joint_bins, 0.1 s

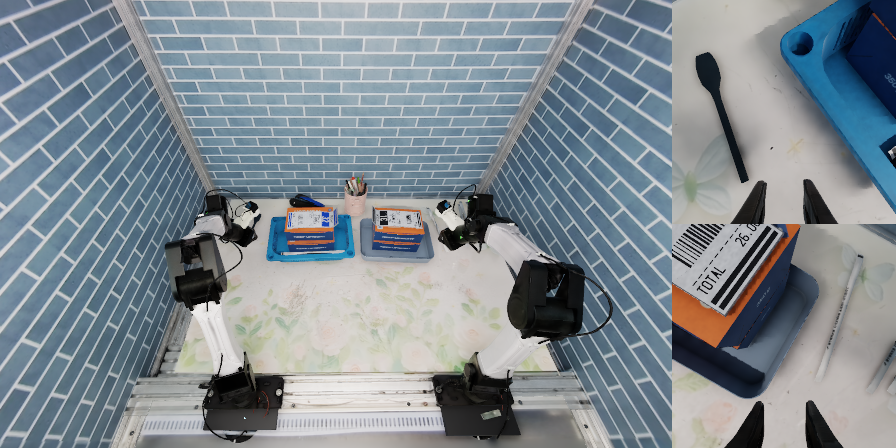R joints -6 99 74 -34 -13 -32, 433 -315 134, 52 16 -84, 45 -88 11, 29. L joints 15 121 89 -33 24 41, 494 368 72, 48 -29 -83, -53 -85 -1, 24. Camera -131 69 876, 64 -1 -76, -1 -100 1

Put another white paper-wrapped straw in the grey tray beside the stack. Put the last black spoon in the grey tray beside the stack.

125 134 127 137 129 136 82 128 129 127 134 125 119 83
